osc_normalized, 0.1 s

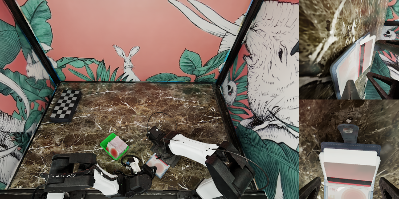R 197 -160 39, 19 -5 -98, -61 -79 -8, 93. L 135 -106 18, 62 -59 -52, 39 -35 85, 0. Camera -128 -75 881, 63 -1 -77, 0 -100 1

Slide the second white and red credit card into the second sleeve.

[-0.001, -0.001, -0.002, -0.068, 0.008, 0.257, -0.92, 0.000, 0.000, 0.000, 0.000, 0.000, 0.000, 1.00]
